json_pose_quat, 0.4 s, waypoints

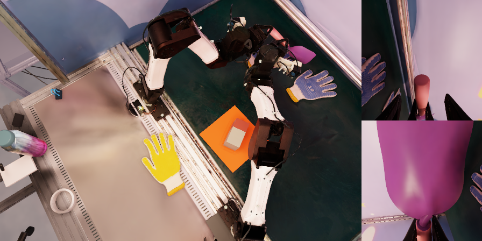R 527 153 155, 97 23 -9, -10 3 -99, 20. L 487 220 164, 99 -1 -11, 11 -4 99, 61. Camera -103 -73 898, 16 24 -96, 83 -56 0
{"right": {"position": [0.527, 0.153, 0.155], "rotation": [0.539, -0.568, 0.473, -0.404], "gripper": 0.020}, "left": {"position": [0.487, 0.220, 0.164], "rotation": [0.464, 0.540, 0.515, 0.478], "gripper": 0.061}}

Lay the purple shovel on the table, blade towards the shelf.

{"right": {"position": [0.528, 0.153, 0.156], "rotation": [0.537, -0.568, 0.474, -0.405], "gripper": 0.000}, "left": {"position": [0.510, 0.216, 0.161], "rotation": [0.465, 0.542, 0.511, 0.478], "gripper": 0.060}}
